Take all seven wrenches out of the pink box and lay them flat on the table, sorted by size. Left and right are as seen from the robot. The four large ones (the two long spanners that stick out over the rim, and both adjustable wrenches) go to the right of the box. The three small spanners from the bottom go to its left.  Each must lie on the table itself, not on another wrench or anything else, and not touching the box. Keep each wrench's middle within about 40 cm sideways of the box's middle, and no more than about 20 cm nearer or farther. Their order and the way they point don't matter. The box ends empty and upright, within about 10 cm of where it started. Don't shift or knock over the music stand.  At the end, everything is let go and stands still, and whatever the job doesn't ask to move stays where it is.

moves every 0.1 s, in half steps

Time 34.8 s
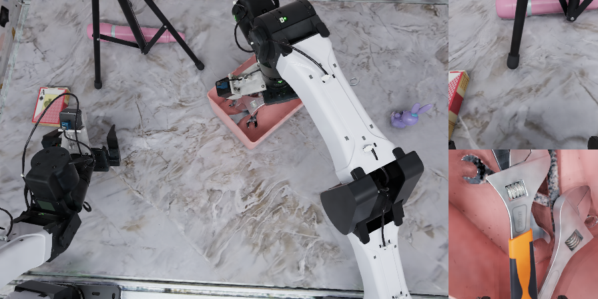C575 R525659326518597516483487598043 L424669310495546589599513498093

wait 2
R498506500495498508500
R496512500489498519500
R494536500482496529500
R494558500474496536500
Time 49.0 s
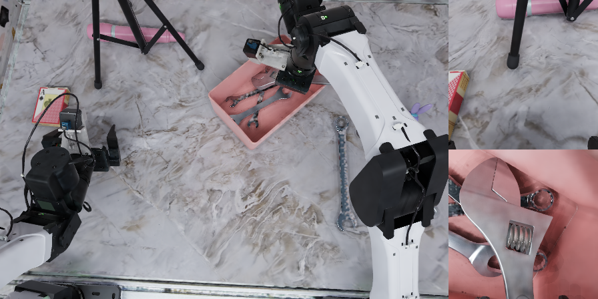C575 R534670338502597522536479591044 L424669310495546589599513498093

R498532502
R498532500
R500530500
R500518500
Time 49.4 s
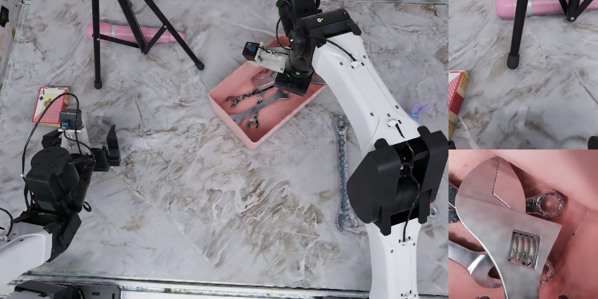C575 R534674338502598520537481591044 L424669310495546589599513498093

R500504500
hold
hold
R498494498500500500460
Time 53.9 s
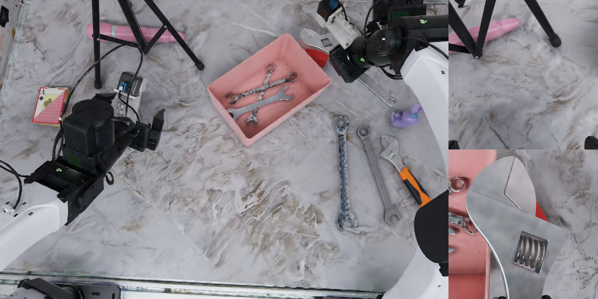C575 R557655342486589543581485557022 L458658318525559577591513460086

R620514588518584503490 L638486491461542513483
R626524590516586501490 L634474491465536512489
R624548590516584499490 L630466493469532512483
R622564588516582497490 L626464494471528512488
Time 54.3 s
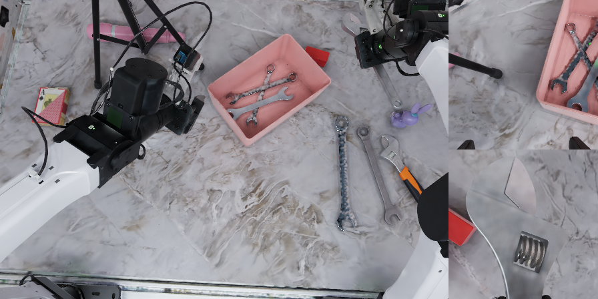C575 R575661349506589545597484519022 L482648322537567564581511442064

R587574572516560497490 L624466494469528512483
R554578561516538497490 L622468492469526514488
R527572548518520497490 L614472490469524514485
R517572545518512497490 L603478487471524514490
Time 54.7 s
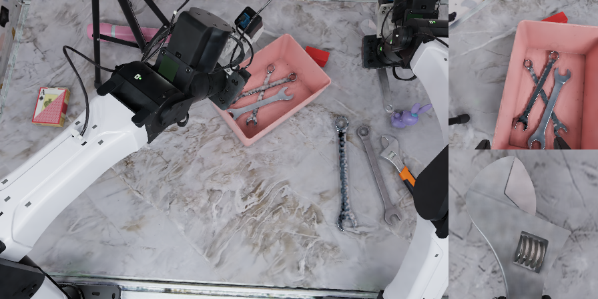C575 R584672352516589543599483499022 L505636326544572554572508431043

R511570543518506497490 L573494479473520514491
R509566544516504497490 L547508477475514514500
R509552542516502497490 L516526473477510514500
R509540544516502497490 L502530476481506511500
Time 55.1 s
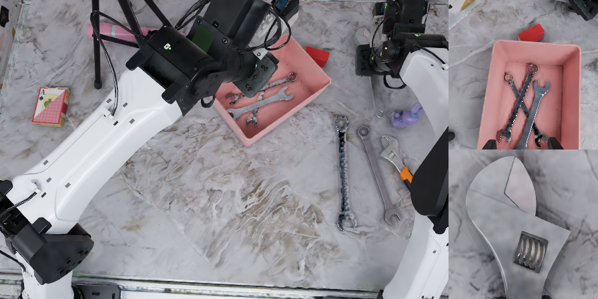C575 R584681353516589543599484497022 L514633326545576546567505426037

R509526542516500497490 L496530476485504509500
R506520538514500495490 L499522482490504507500
R506520534512500495490 L503516488492504505500
R504520532512500495490 L505514492494504502500
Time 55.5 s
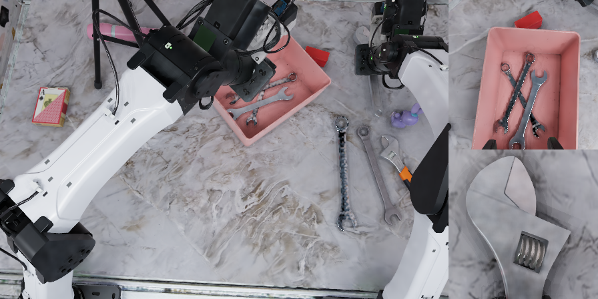C575 R584681354516588545599484496022 L513635324543579543567504426037

R506520530510500497490 L505512492
R508520530510500497490 L504510494
R506516528510500497490 L502506496
R504506524510500497490 L500504498
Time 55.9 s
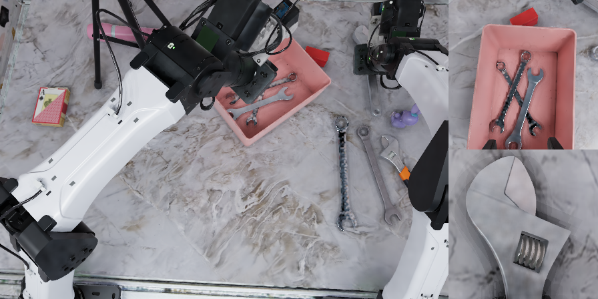C575 R584683356517586548598483496022 L513635323544580541566503425037

R503506516506500498490 L500504500
R503506508 L500504500
R500506502 L500504500
R500506498 L500504500
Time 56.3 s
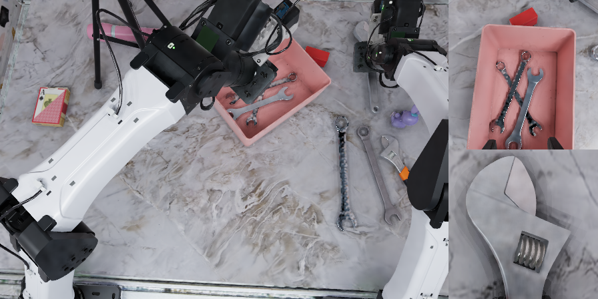C575 R585683358518585550598483495022 L513635323544580541566503425037

R500506498
R500506496 L500504500
R500506496 L500504500
R500506494
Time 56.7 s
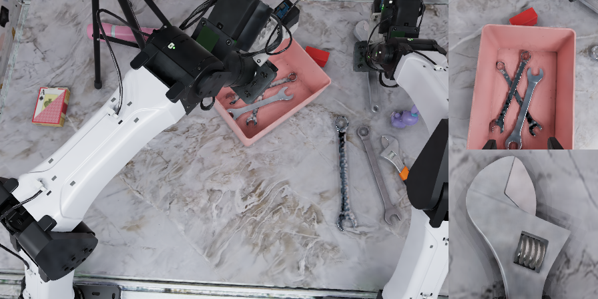C575 R585683358518585550598482495022 L513636323544580541566503425037

R500506494
R498506494
R498506494
R500506494
R500506494
R500506494
R500506494
R500506494
R500506494
R498504494498500500524 L511516507504504502500
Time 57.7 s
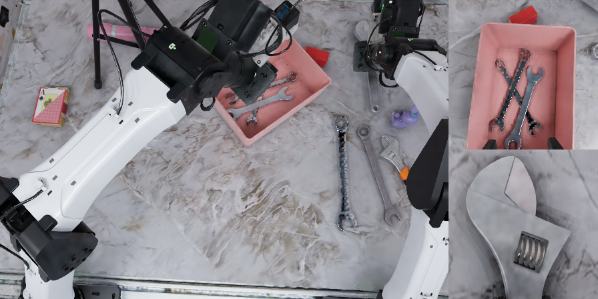C575 R585683358518585550598482494023 L513636323543580541565503424037

R500504494498500500524 L521532515506510502500
R498504494498500500520 L542564525510522503500
R493508492 L559586536514532505500
R493482492 L569598538516536505500
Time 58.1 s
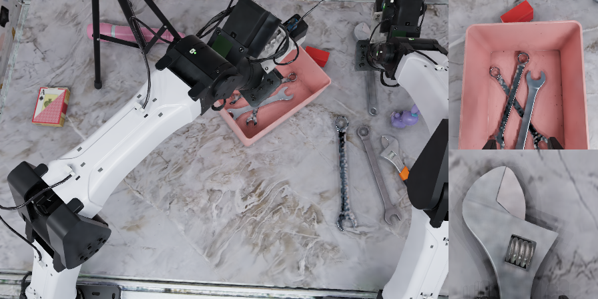C575 R586682359520584551598481493044 L517645326544581539560507420037

R493456492 L571596537518538503500
R493412492 L554562527514530499500
R496368498 L538528522512520495500
R496358506 L525486516511512491500
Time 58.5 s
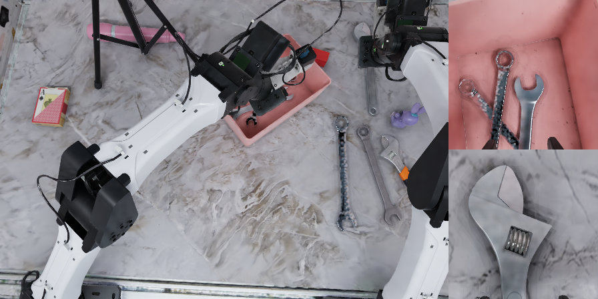C575 R586676358519586547598482494044 L524667329544583533546511412037

R496366504508498501500 L521462517511506489500
R496404494 L517460513509504489500
R495430492 L513464511505502492500
R496442496506498500500 L511468509505502492500
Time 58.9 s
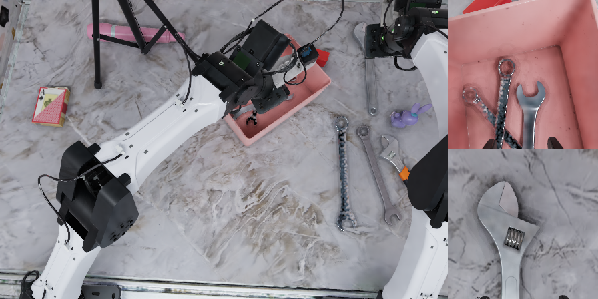C575 R585669357518588545598482495044 L525665330546582535545513411037

R498440504510498499500 L511468507506502494500
R499436510512498499500 L506480506
R499438512514500499500 L504484504
R499450510512500499500 L502490502
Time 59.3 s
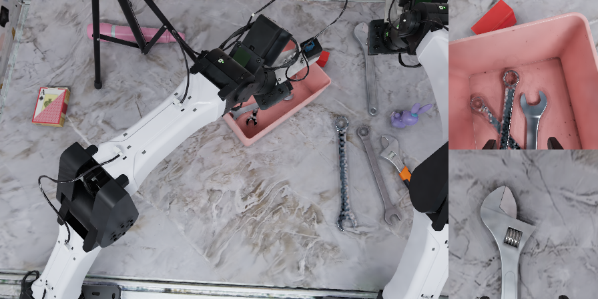C575 R585663357518586547598482495044 L527662331548580536544514411037

R498472506508500499500
R498496504
R498512504
R500514504 L498502498
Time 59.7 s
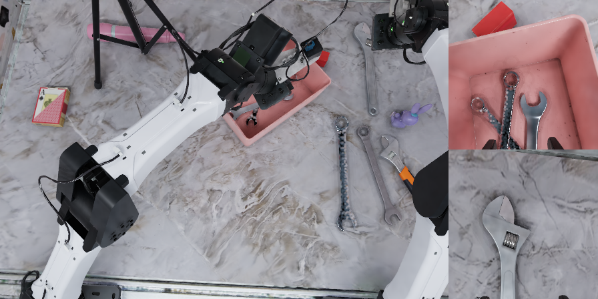C575 R585659358518585550598482495044 L527662331548580536544514411037

R500514502
R498514502
R500516500
R500516498
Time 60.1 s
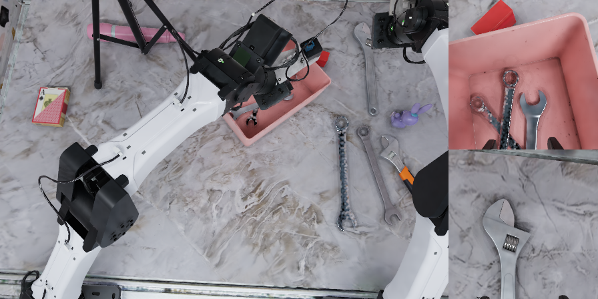C575 R585659358518584551598482494044 L527662331548580536544513411037

R500516498
R500516496
R500516496
R500516496
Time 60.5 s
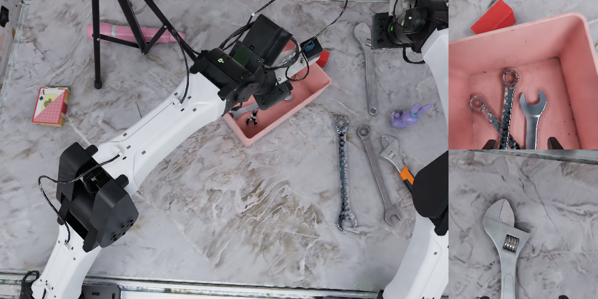C575 R585659358518584551598482494044 L526662331548580536544513411037

R500514498
R500512498
R500510498
R500508498
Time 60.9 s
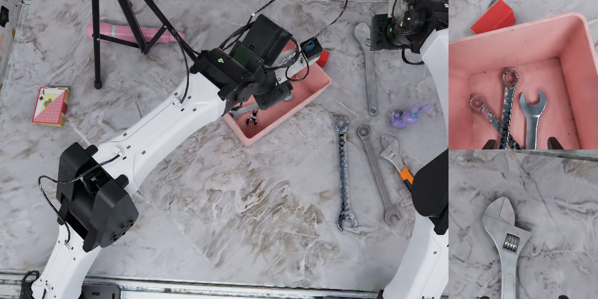C575 R585660358518585550598482495044 L526662331548580536544513411037

R500504498
hold
hold
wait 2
L498514500492500507500
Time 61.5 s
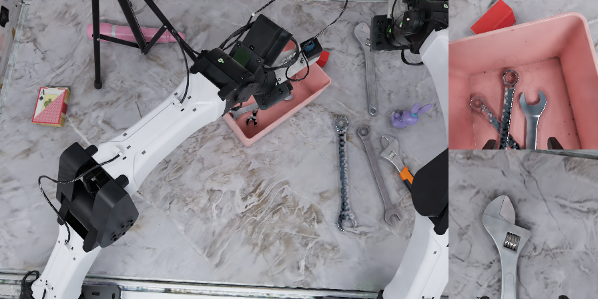C575 R585661358518585549598482495044 L526662331548580536544513411037

L498528498487500513500
L498560498483500515500
L491598489477500522500
L485620483479500519500
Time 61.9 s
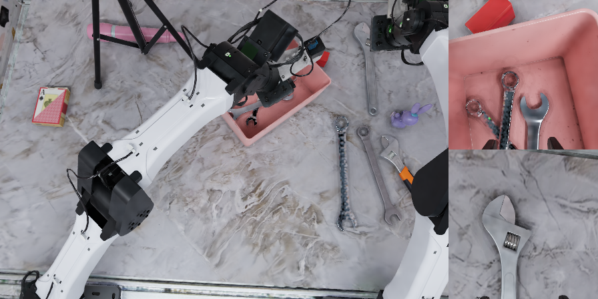C575 R585661358518585549598482495044 L528667332544584532544511411037

L487620485485500515500
L489592487491500509500
L500562498
L506540506
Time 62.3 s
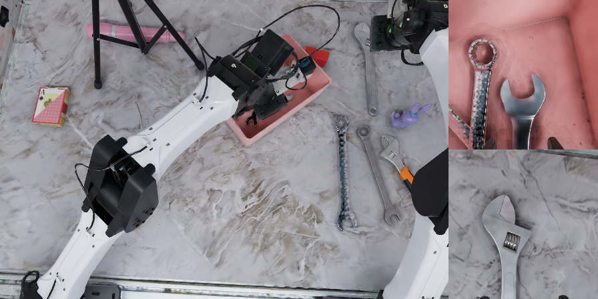C575 R585661358518585549598482495044 L525680330540588527543508410037

L504538506
L502532504
L500530500
L500524500
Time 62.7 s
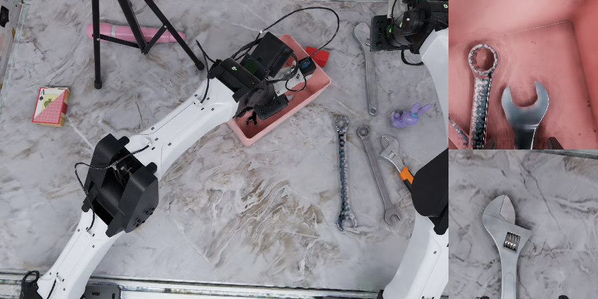C575 R585661358518585549598482495044 L526681330541587528543509410037

L498526498
L498526496
L496526496
L496524496
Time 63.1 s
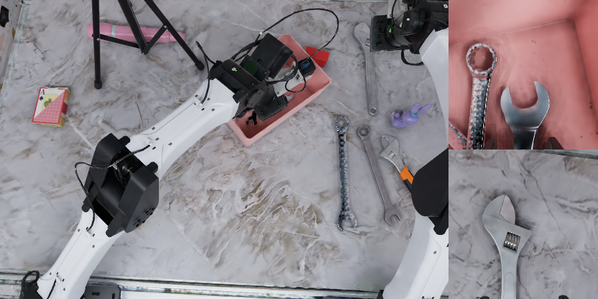C575 R585661358518585549598482495044 L526682330541587528543509410037

L498518498
L498514498
L496514496
L496514496
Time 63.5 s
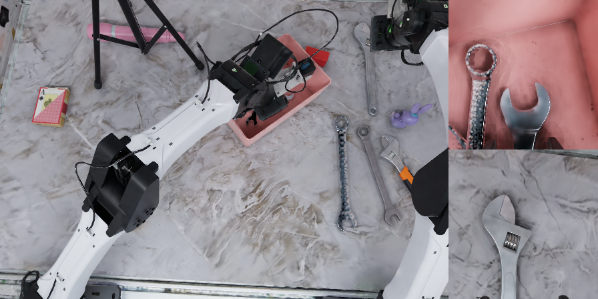C575 R585661358518585549598482495044 L526682331541587528543509410037

L496514496
L496514496
L496514496
L496514496
L496514496
L496512496498498502464
L496512496498498502464
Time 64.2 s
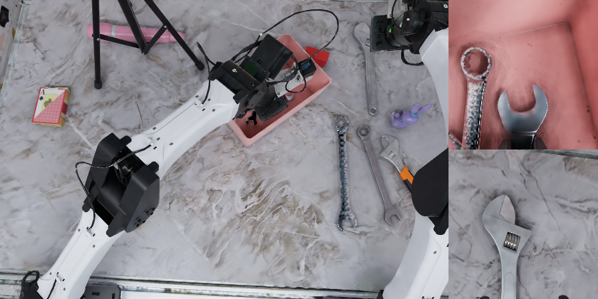C575 R585661358518585549598482495044 L527683330542586528543508410018

L494512498498498504483
L490512497498498504483
L490512497498498504483
L490512497
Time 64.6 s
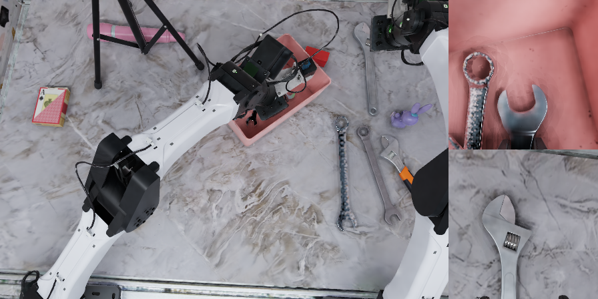C575 R585661358518585549598482495044 L528683331543585529543508410018

L487512493496498506490
L487512493496498506490
L487512493496498506490
L487512493496498506490
L487510493496498506490
L487512493496498506490
L487512493496498506490
L487512493496498506490
L487512493496498506490
L487490493496498506490
L490470495498498506490
L498432502506498498490
L507394512515498487490
